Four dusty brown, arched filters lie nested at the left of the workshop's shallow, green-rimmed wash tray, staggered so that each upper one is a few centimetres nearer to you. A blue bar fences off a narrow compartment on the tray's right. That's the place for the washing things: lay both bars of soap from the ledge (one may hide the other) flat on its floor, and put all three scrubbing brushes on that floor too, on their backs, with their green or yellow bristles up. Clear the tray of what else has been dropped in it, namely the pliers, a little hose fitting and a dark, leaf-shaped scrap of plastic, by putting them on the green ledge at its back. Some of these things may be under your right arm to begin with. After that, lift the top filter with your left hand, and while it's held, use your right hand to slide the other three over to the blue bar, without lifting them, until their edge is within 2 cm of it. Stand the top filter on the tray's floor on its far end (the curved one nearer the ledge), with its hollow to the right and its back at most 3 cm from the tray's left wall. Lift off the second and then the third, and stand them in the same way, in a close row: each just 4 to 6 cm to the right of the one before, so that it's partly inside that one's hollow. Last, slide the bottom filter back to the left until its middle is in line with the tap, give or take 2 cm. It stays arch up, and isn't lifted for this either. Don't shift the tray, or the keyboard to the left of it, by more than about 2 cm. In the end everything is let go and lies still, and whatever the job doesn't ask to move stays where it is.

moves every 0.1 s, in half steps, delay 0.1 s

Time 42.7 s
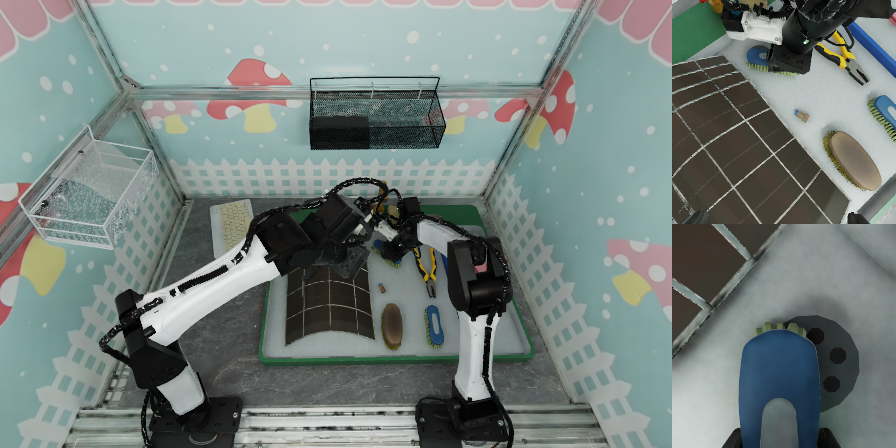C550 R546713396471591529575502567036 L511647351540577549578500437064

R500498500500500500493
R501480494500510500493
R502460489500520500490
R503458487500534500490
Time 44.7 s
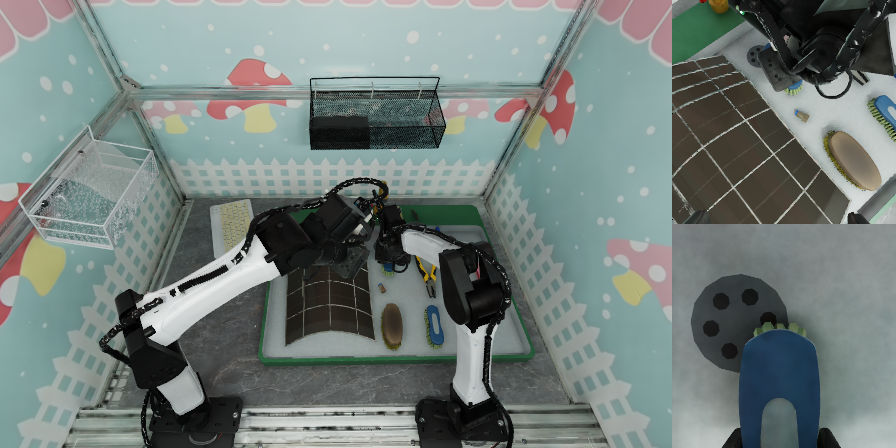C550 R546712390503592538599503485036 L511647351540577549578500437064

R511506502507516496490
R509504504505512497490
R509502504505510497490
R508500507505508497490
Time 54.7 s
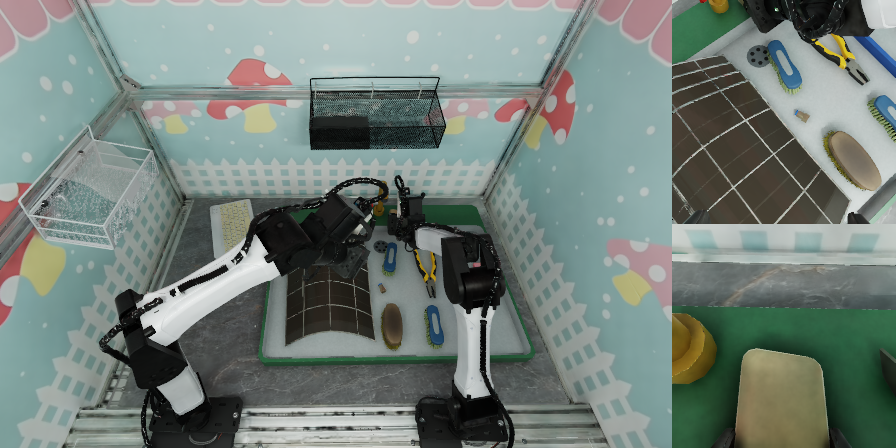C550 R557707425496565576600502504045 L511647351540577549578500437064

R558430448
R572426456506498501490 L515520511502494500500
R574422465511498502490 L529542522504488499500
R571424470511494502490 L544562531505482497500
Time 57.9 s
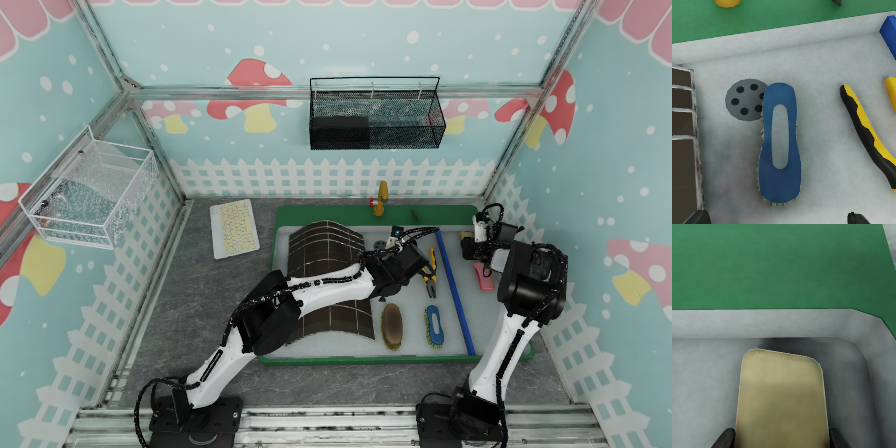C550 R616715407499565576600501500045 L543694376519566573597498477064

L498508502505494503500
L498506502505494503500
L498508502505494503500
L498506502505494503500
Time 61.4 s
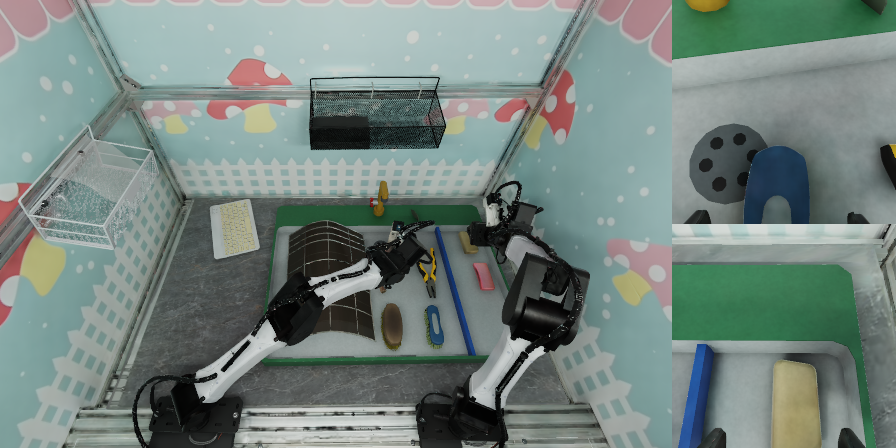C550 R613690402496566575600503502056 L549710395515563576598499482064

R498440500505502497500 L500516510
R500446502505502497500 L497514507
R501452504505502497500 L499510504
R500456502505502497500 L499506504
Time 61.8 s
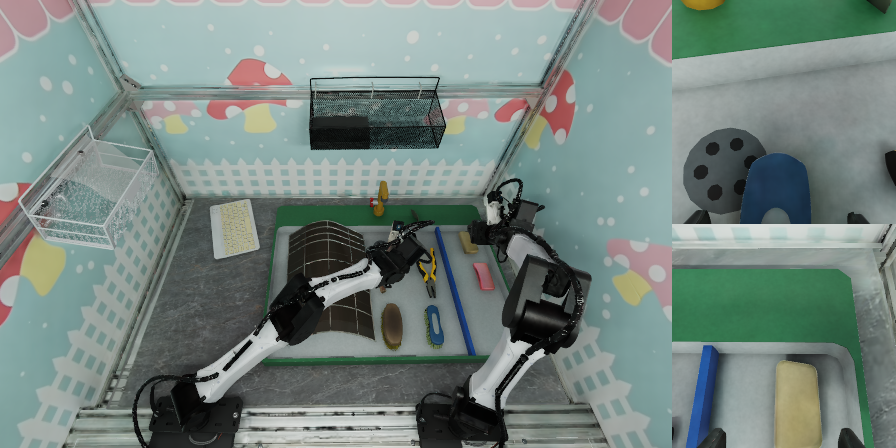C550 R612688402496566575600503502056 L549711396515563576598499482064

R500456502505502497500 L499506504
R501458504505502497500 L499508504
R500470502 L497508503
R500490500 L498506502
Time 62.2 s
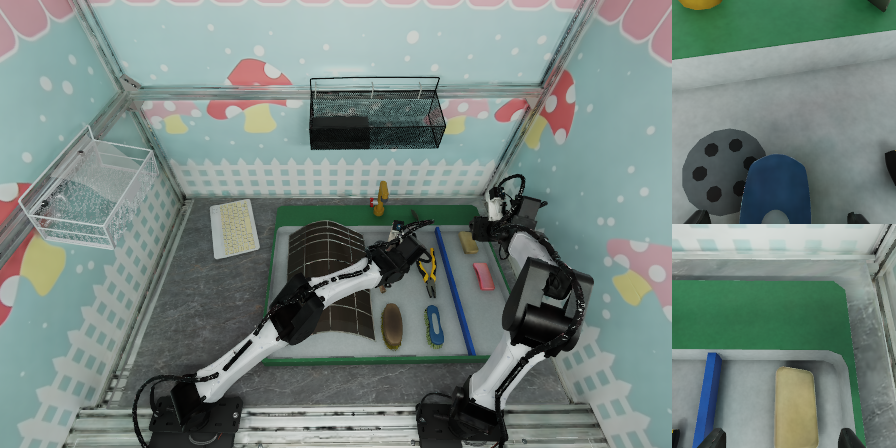C550 R613683402497564577600502502056 L549711396515564576598499481064

R502506498
R502512498
R500510500
R500508500
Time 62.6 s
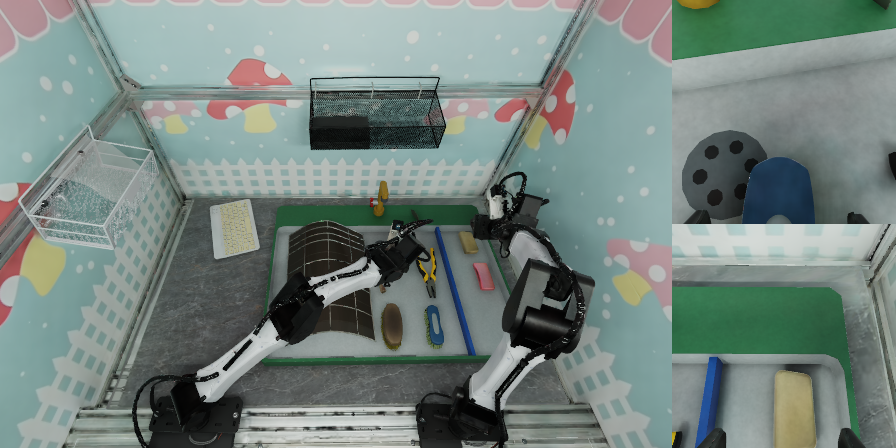C550 R613682402498564577600502502056 L549711397516564575598499480064

R500508500
R500508500
R500508500
R500508500
R500508500
R500508500
R500508500 L500502498500498500493
R500508500 L500502498500498500493
R500506500 L500502500500498500486
R500506500 L498500500500498500486
R500506500 L498496502500498500486
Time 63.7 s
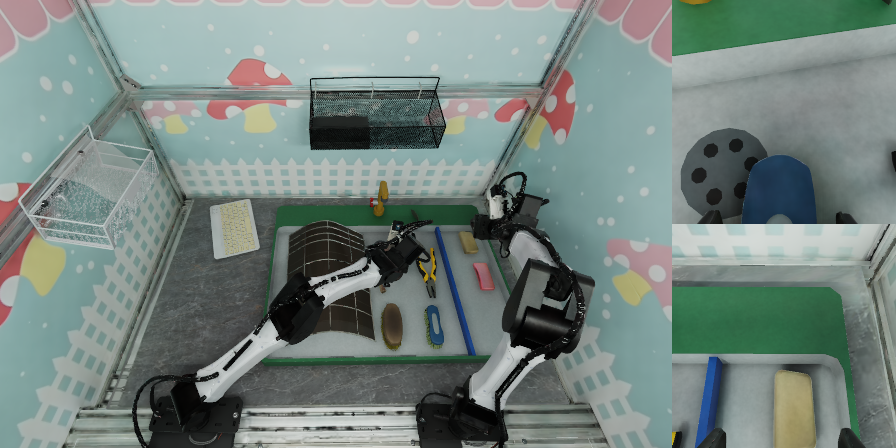C550 R613682402498564577600502502056 L548712397515564575598500480050

R500506500 L500490502502498498486
R500504500 L500488502502498498486
L500490502502500498486
L500490502502500498486
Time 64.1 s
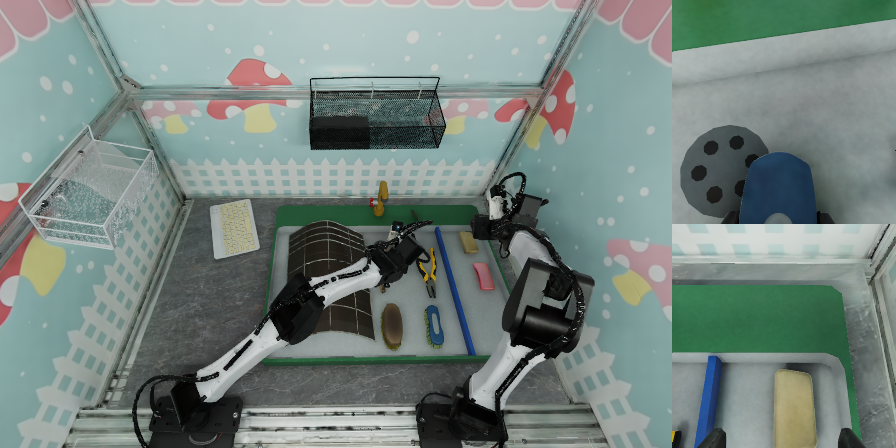C550 R613683402498564577600502502056 L548713396515565575598500480034

L500490502502500498493
L500492500502500498493
R486498493497498507500 L496462493502500498493
R472494484495496513500 L493434485
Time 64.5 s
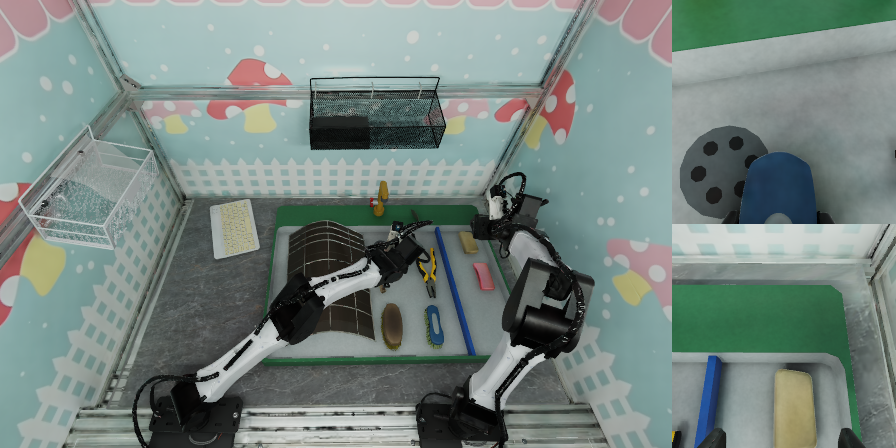C550 R613683402498564577600502501056 L548713396515565575598499480034

R460490478492494520500 L487408478
R442484468489490527500 L485384477502498489490
R430472462490488531500 L484366473502498479490
R423458457491488535500 L486378472501498465490
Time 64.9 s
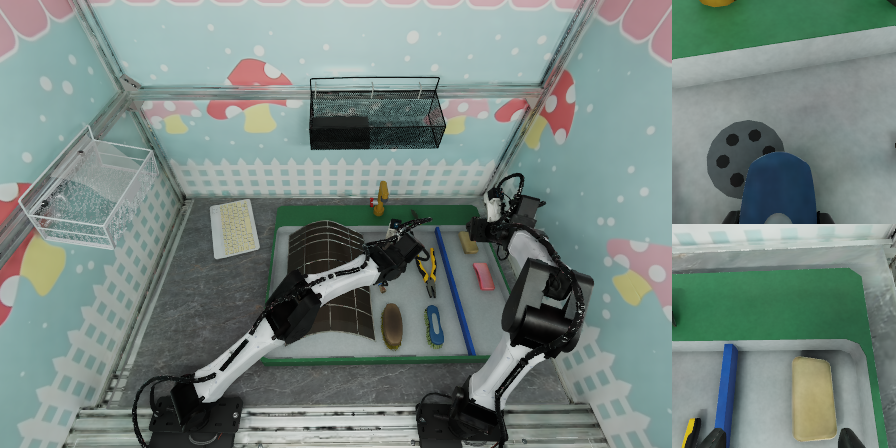C550 R608685399490568572599512503056 L544705394513566574598500482034

R420448454491488535500 L493398477500498451490
R418450452492488537500 L498420482499500441490
R418454450490486537500 L501432485499500437490
R418456450490486539500 L504428491500500433490
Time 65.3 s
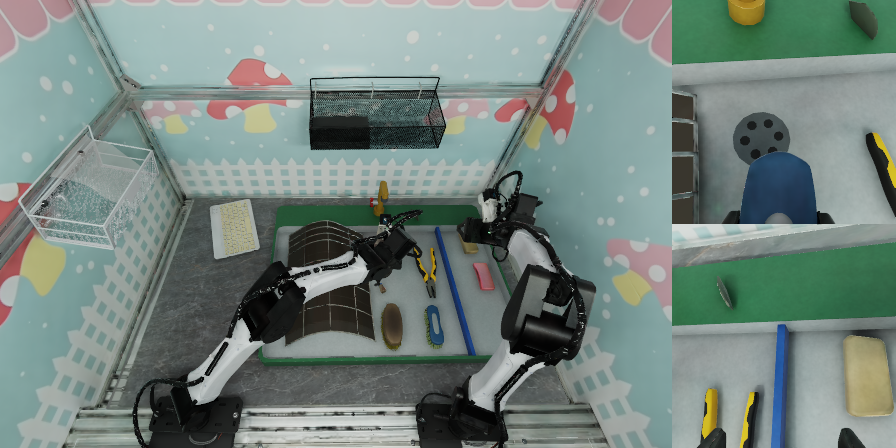C550 R599682395478569569597525506056 L540698389522565573598485484034

R418458450488486539500 L503416495501500430490
R418456450488488539500 L505404497502500426490
R415454449488488539500 L507400494502500426490
R415452447488488539500 L508400492502500426490
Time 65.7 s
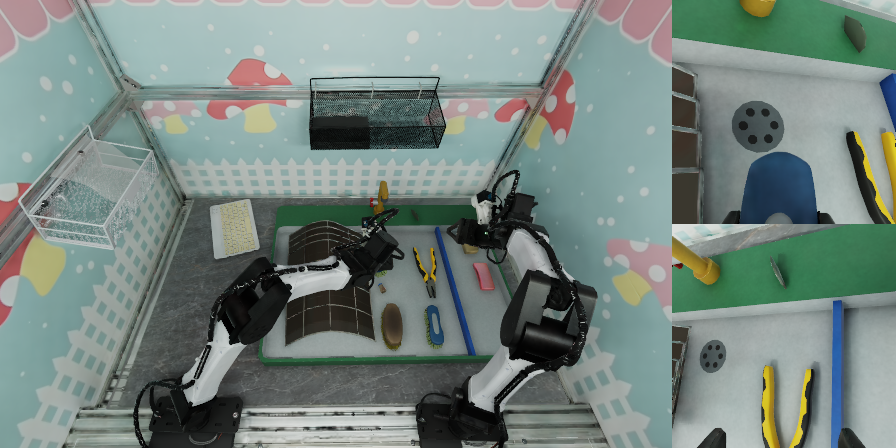C550 R589679390463568563591542508056 L536696386535561571591460489034

R417452446488486539500 L506404490503500428490
R418456444488486539500 L504406489501500430490
R418460442486486540500 L501406487501502430490
R418460442486488540500 L499404488503502430490
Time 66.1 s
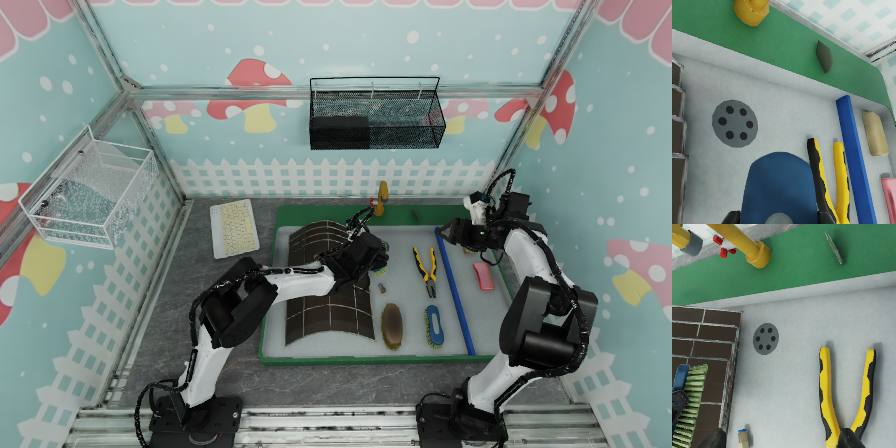C550 R579675385449565557582556509056 L534691384548551571577437493034

R416458443487488542500 L497404488503502428490
R418456442487488542500 L495402487503502428490
R420456444487488542500 L495400487503502430490
R422454443487488542500 L493398485505502429490
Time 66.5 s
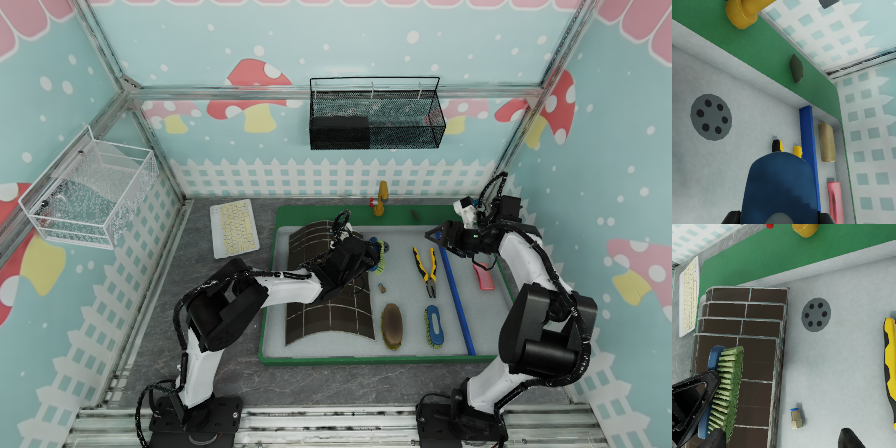C550 R568673379436559550571570508056 L531686382558539572558418498034

R422454443487486542500 L493396485505502429490
R422454443489486541500 L490400484505502429490
R423454445489488541500 L488400482505502429490
R423452445489488541500 L486400483505502429490
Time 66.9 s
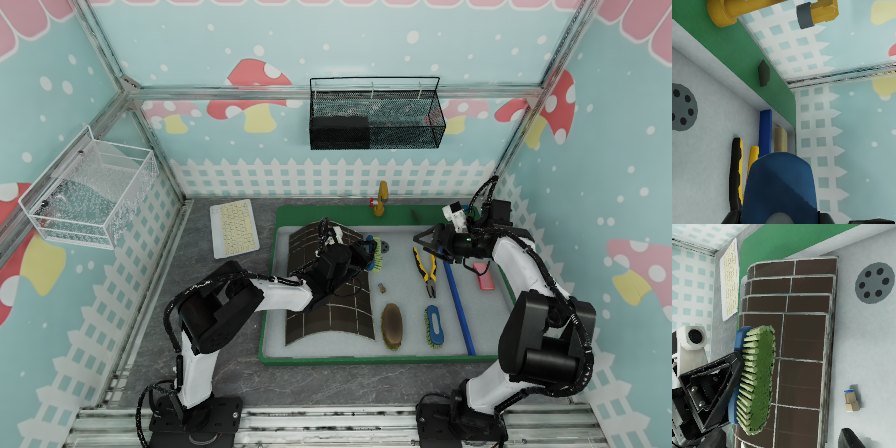C550 R558670373425550542558582505056 L528682380564524573534406502034

R426448451490488541500 L484398481505502429490
R433446457494488538500 L484398481506502433490
R442450461495490534500 L484402483507502439490
R452452465497492531500 L486408485509502445490
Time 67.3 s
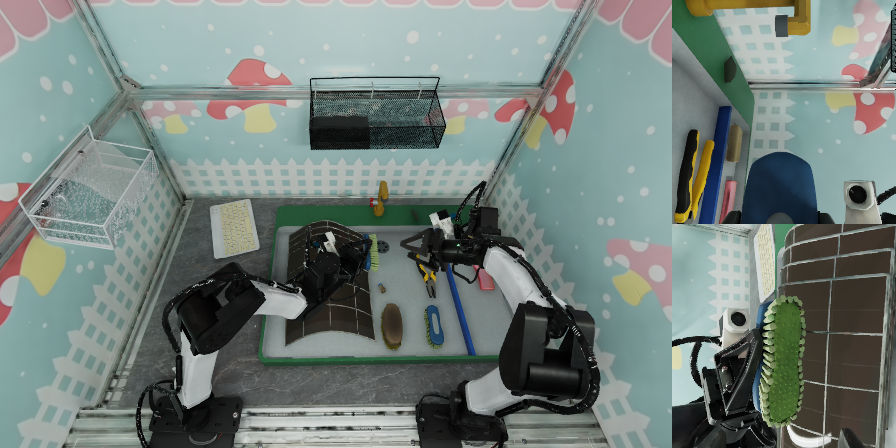C550 R547667366416540535543590500056 L525677378566509575508400505034

R466458475499494523500 L489418488510502459490
R473460479502494520500 L489428486509502465490
R475462481504494518500 L489440488508502470490
R475466477501492516500 L489444488506502472490
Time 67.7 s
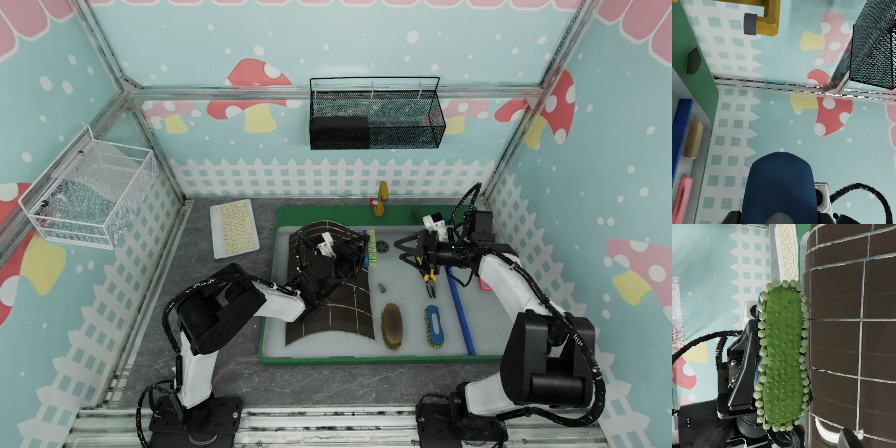C550 R542665364412533533534594497056 L524671377566498575491401505034

R475466477503492516500 L489446488507502474490
R477466478503492516500 L491450488507502476490
R478468476503492516500 L489454488505500476490
R479466478503492514500 L491454488505500476490
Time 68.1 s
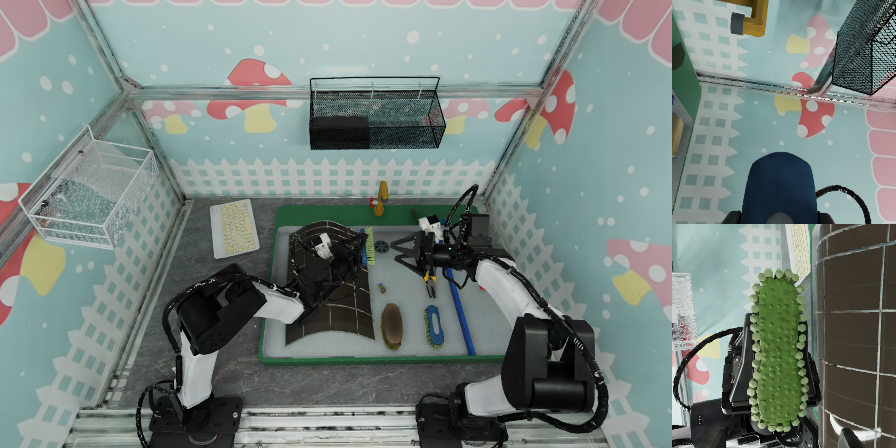C550 R539664362409529531529596495056 L522668377564492576481402506034

R484468481506494511500 L494458489506502482490
R488470484506494509500 L497462488507504486490
R493474485508496507500 L501466487508504490490
R493474487507496505500 L501470487507504492490
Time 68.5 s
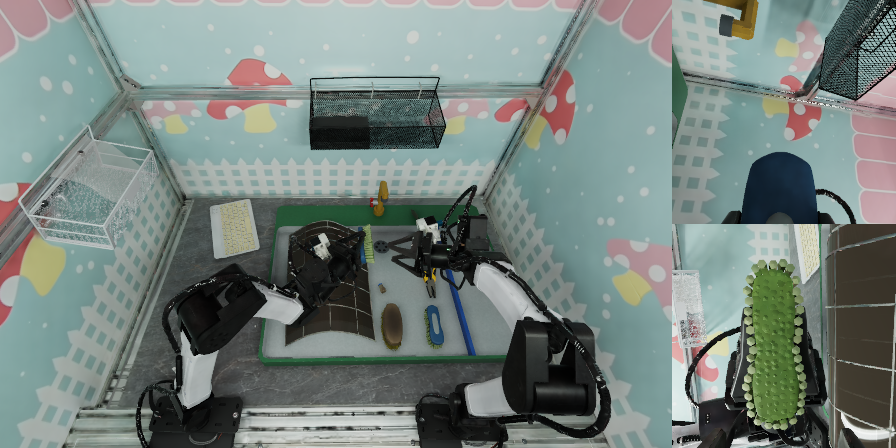C550 R538663362408526531526596495056 L522667377563489577476403506034

R495476485507494505500 L501472487507504492490
R495478485507494505500 L501472487507504494490
R495480487507494505500 L502474489507504494490
R496488491 L502476491505502495490
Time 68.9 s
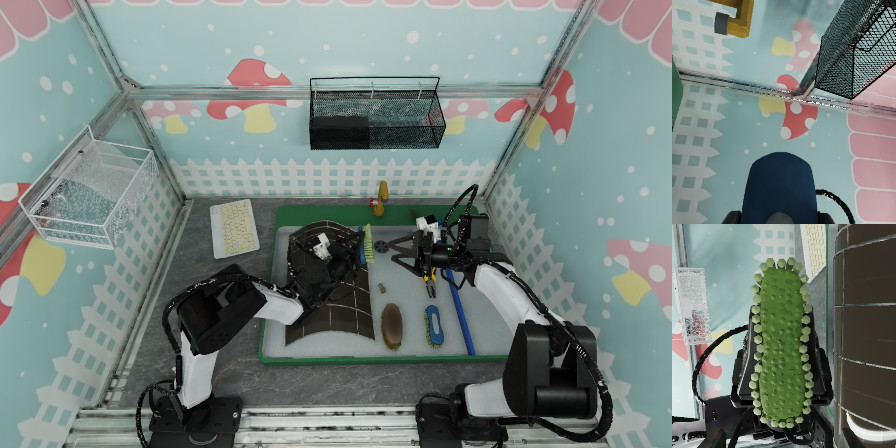C550 R537661361408524530525597497056 L521666376563488577475403505034

R497496495 L501480494505502497490
L501486496
L502496498
hold
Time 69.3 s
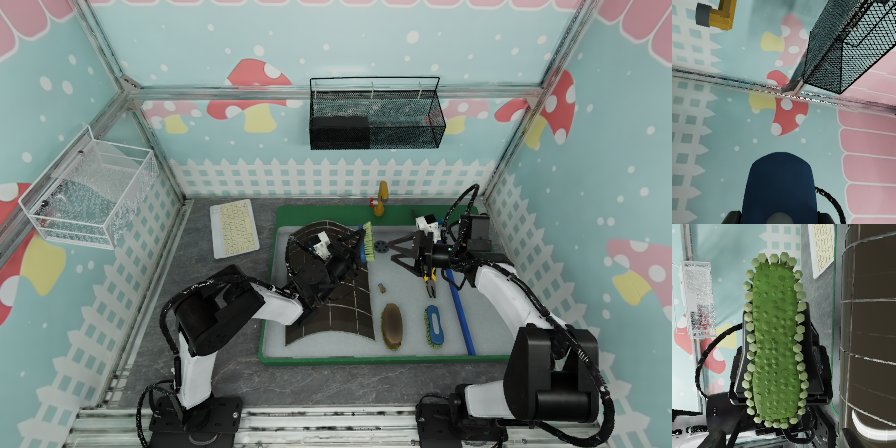C550 R537660360407523529523597498056 L521663375563484576472404503034

L502504500
L502506500
L502506500
L502504500
L502504500
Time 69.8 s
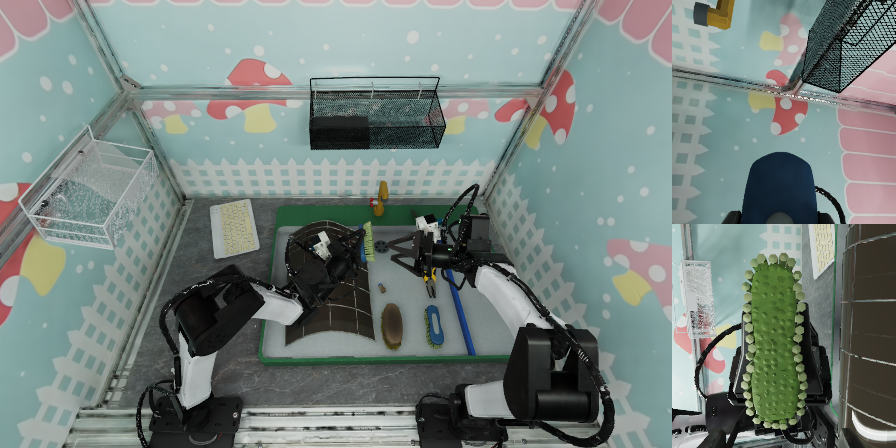C550 R537660360407523529523597499056 L522663375563484576473404502034

L500504500
L500504500
L500504502
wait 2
R481506506500502498512
R464510512500502498512
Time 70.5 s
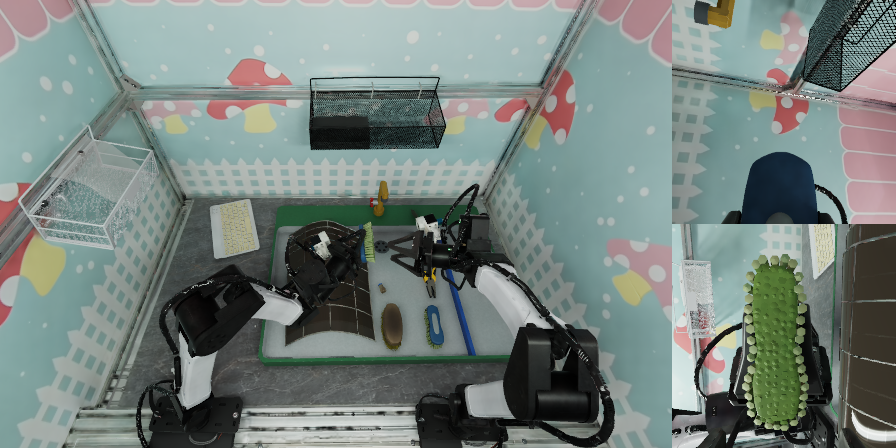C550 R536660360407523528523597500061 L522663375564484576473404502034

R455514518498502498507
R472508522498506498500
R482508529498510498500
R486514528496510499500
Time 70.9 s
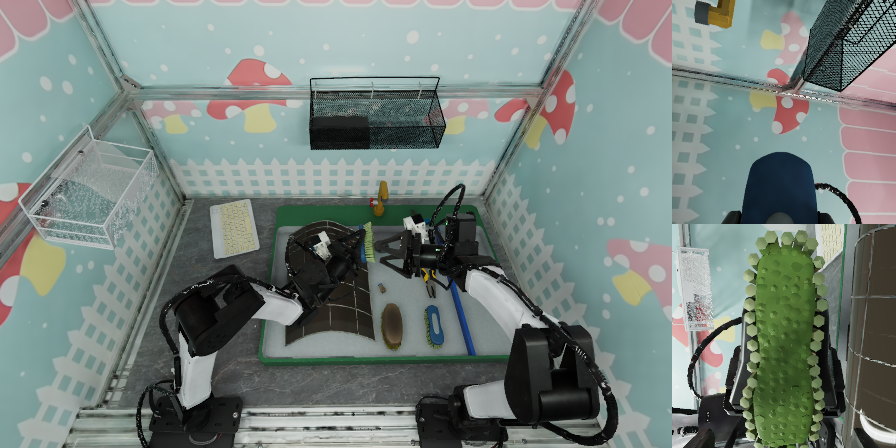C550 R529660360406522526523597502067 L522663375564484576473404502034

R483518526494508499500
R483518524494508499500
R487516523496508499500
R487516523496508499500
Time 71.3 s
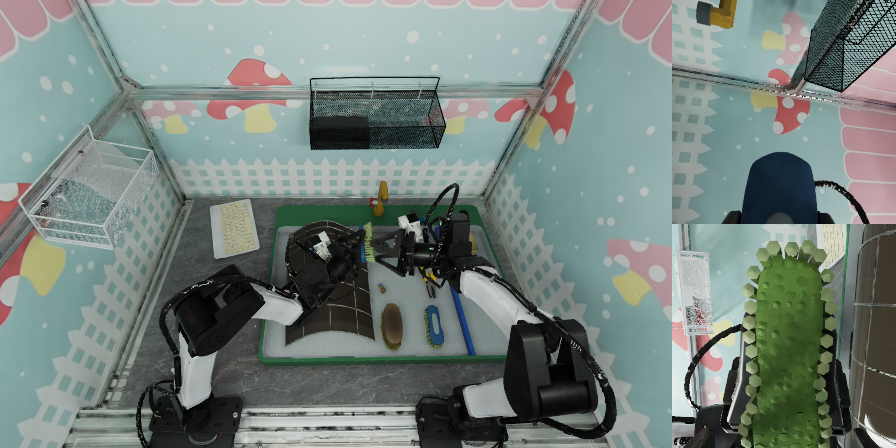C550 R526662361406522526523597502067 L522663375564485576473404503034

R489514523496508499500
R489516523493508497500
R494514520493508497500
R498514519493508497500
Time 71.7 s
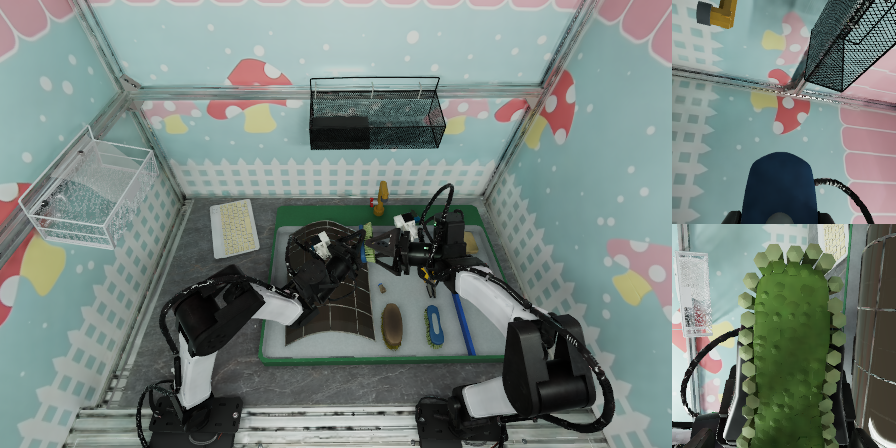C550 R523662362406522526523597501067 L522663375564485576473404503034

R502510518496508499500
R503510516496508499500
R503512516496508499500
R503512514493506497500
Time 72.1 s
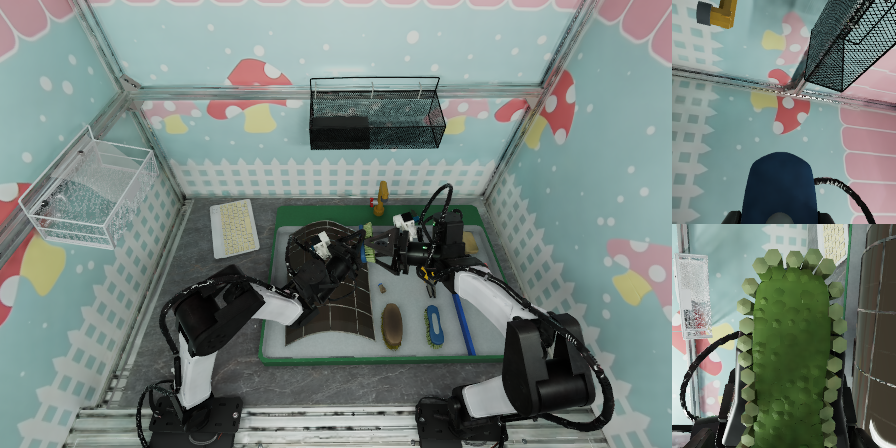C550 R523662363406522527523597502067 L522663375564485576473404503034

R503512512496506499500
R502508508
R501500504
hold
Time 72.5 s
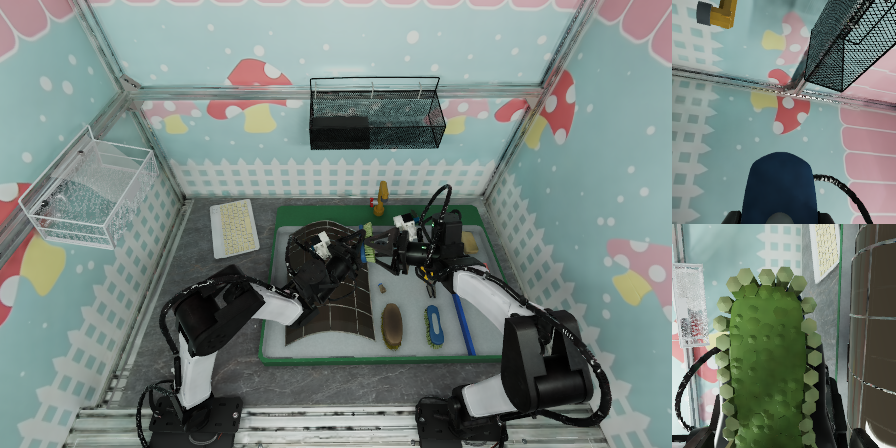C550 R524664364407523529524597499067 L522663375564485576473404503034

hold
hold
R500500498500498500493
R500500498500498500493
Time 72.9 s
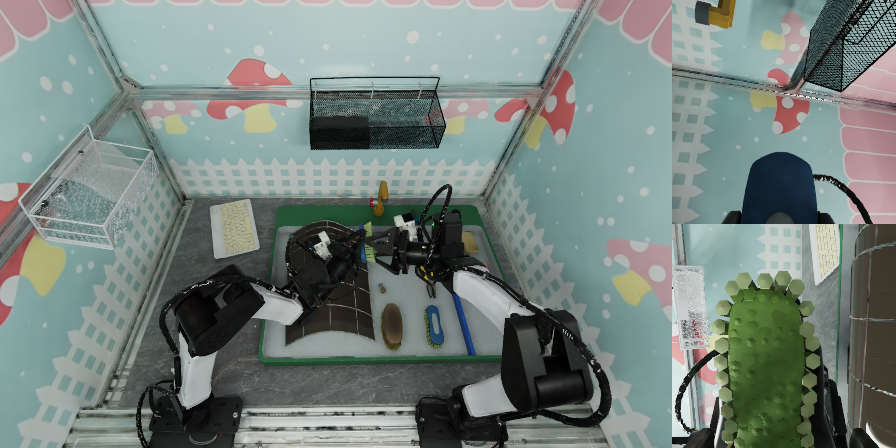C550 R524664364407523530524597499066 L522663375564484576473404502034

R500500498500498500486
R500500498500498500486
R500500498500498500486
R500500498500498500486
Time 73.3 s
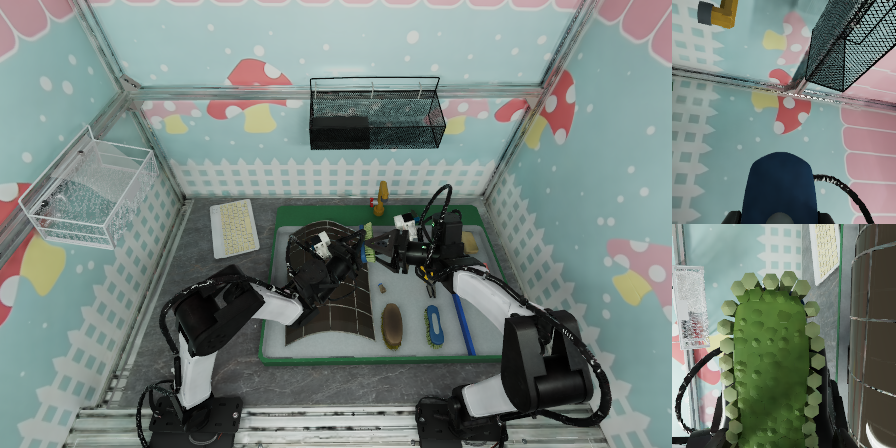C550 R524664364407523530524597499048 L522664375564485576474403503034

R500500498500498500486 L498496498
R500500498500498500486 L498494498
R500500498498498500493 L498494498
R500500498500498500493 L498494500
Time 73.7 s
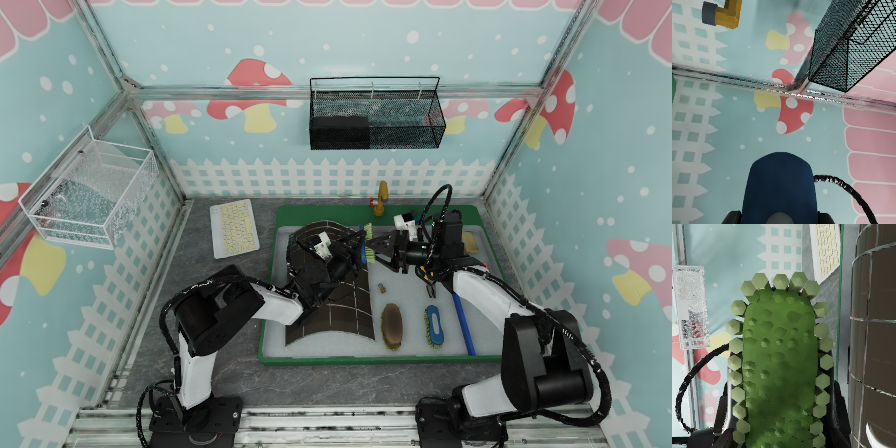C550 R524664364407523530524597499044 L522664375564486575475403504034

R500500498500500500493 L498494500
L498494500
L498494500
L498494500
L498494500
L498496498
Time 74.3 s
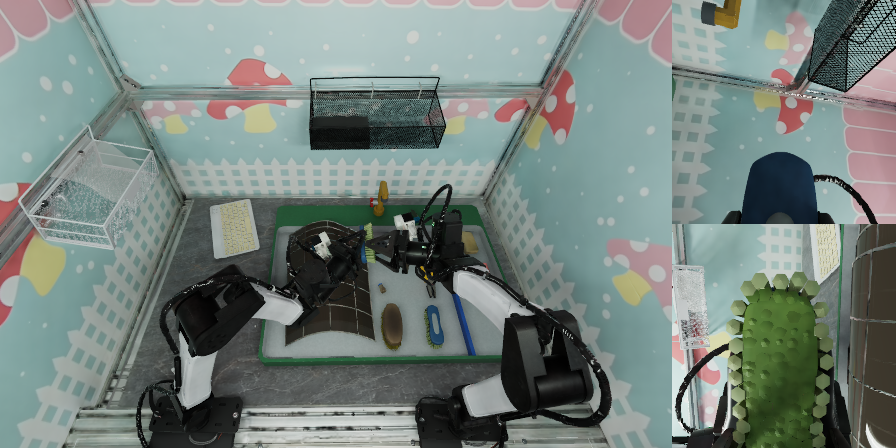C550 R524664364407523530524597499044 L522664375564486575474403503034

L498496500
L498496500
L498496500
L498496498
L498496498
L498496498
L498496498
L498496498500500498531
L500496498500500498531
L500502500498500500521
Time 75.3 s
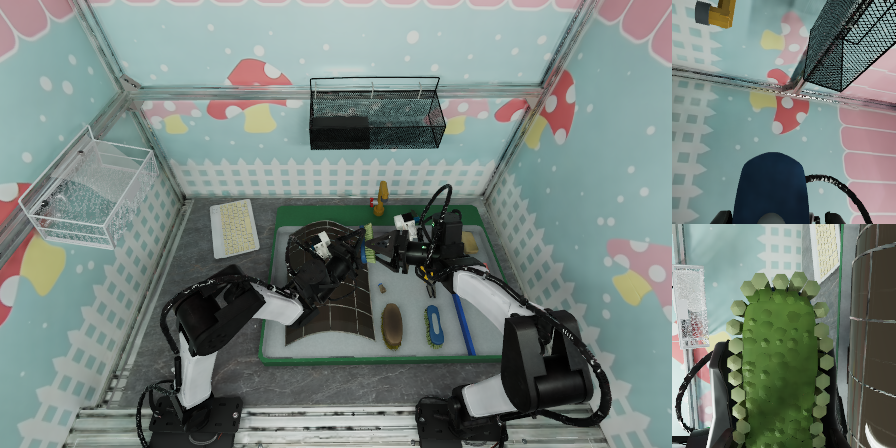C550 R524664364407523530524597499044 L522662375563483575472404501053

L502516502495500507500
L502518502495500507500
L502518502495500507500
L502518502495500507500
R526492496502500498490 L485522479496500509500
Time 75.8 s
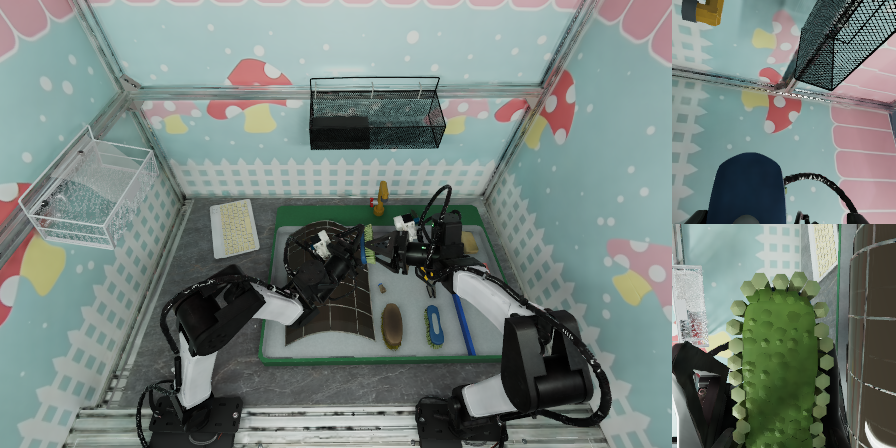C550 R524664364407523530524597498044 L521661375563481575471404501064

R551488491 L466526454496500509500
R563482486503498495490 L457524442496502509500
R574488500507498484490 L475508442501504516500
R572498509508494472490 L495496448505506523500
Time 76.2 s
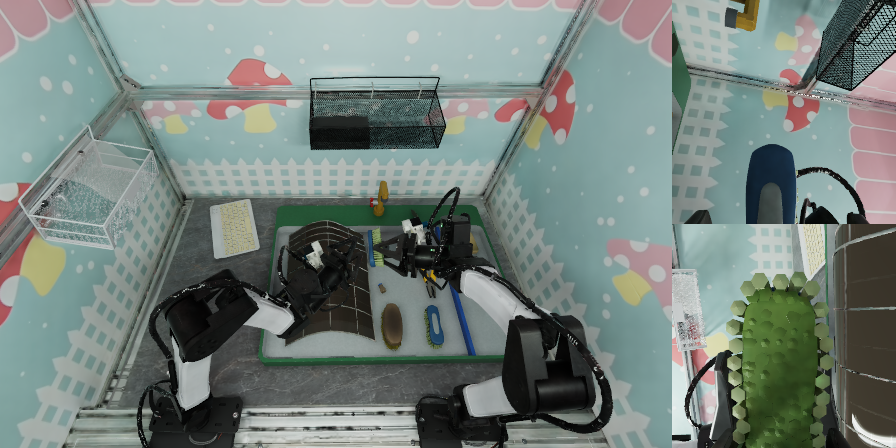C550 R530665363408526530526596494044 L517667369565489576477403506064

R573514517508492463490 L512504452504508536500
R577542516501492457490 L521522455500510547500
R581562513496494452490 L524538458496510556500
R582562511495494450490 L526550458495510562500
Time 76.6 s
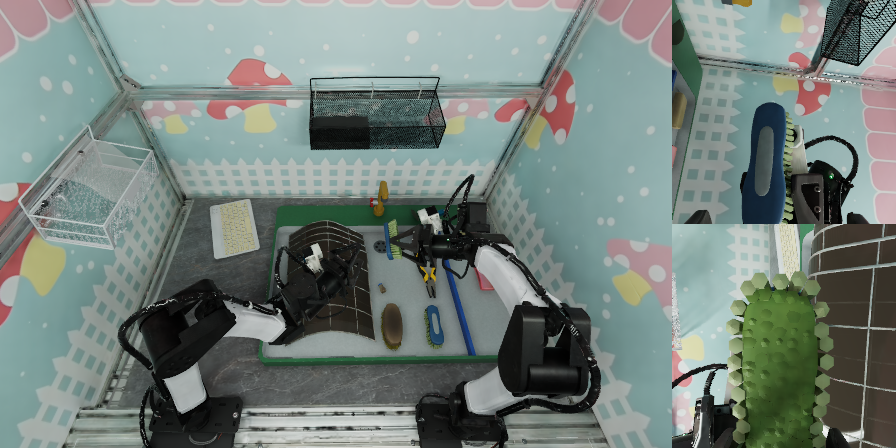C550 R541665368413538531540592499044 L518665362569496572489401505064

R585556512497494449490 L526550460495510562500
R587552514497494449490 L526542462497510562500
R589552515497496447490 L524540462497510562500
R592554517497496447490 L521540463497510562500
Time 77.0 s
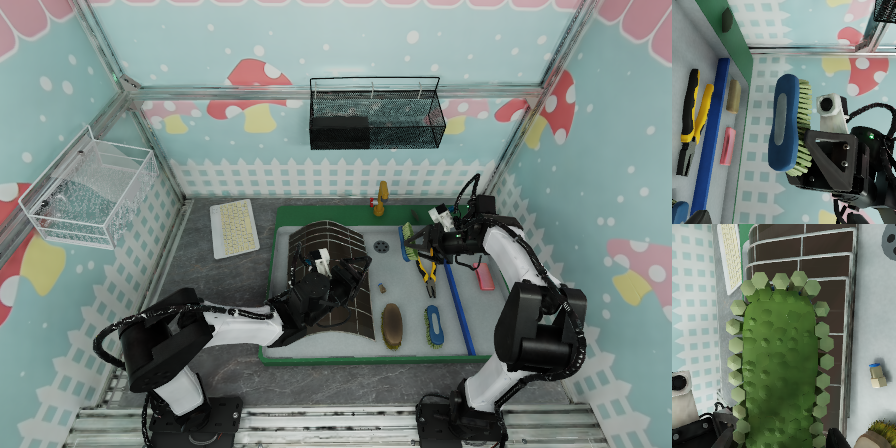C550 R553672371423557530559580499044 L522670355572517568516402507064

R592552519497496447490 L518540461497510562500
R595552522497496447490 L516540460497510562500
R595550522497496447490 L512540461498510564500
R597550522495496448490 L510538459499510564500
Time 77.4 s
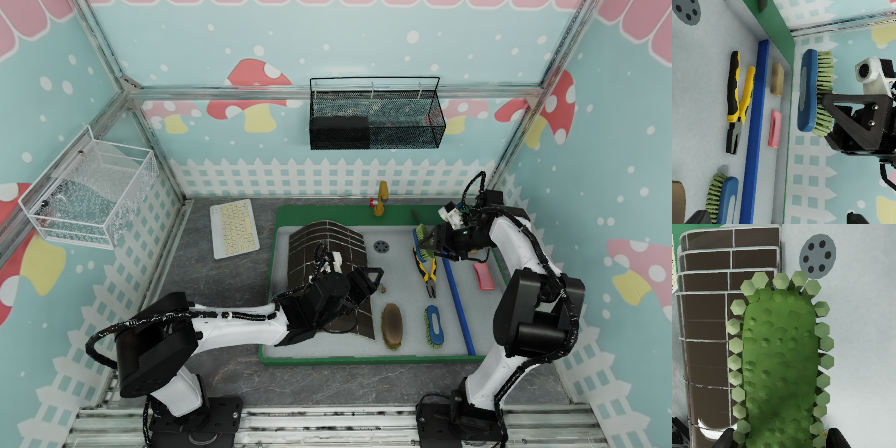C550 R565678375439573529576564499044 L527673349569536563541409507064

R597548524495496448490 L508540461499508564500
R600548525495498448490 L506550462498508566500
R601548523495498448490 L506560462496508568500
R604548525495498448490 L502568463497508570500
